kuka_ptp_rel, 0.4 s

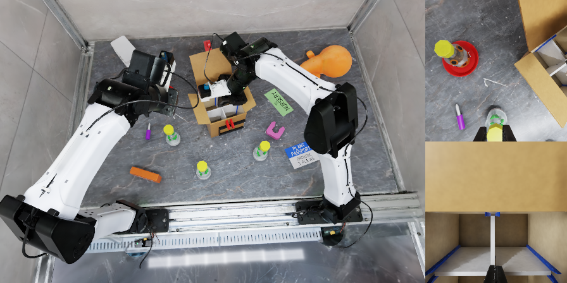R joints 33 129 114 -66 -26 -71, 359 17 111, -12 44 -89, 96 28 1, 3. L joints -24 80 74 -54 -4 -3, 324 175 221, 49 -15 -86, -33 -94 -3, 12. Camera -21 53 804, 34 0 -94, -5 -100 -2

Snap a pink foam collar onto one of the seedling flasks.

R: PTP_REL {A1 -2.04, A2 -5.64, A3 0.83, A4 -1.66, A5 0.09, A6 4.63}
R: GRIP(42.8)
L: PTP_REL {A1 -1.91, A2 -1.03, A3 -1.44, A4 1.86, A5 -1.06, A6 -1.59}
L: GRIP(52.0)
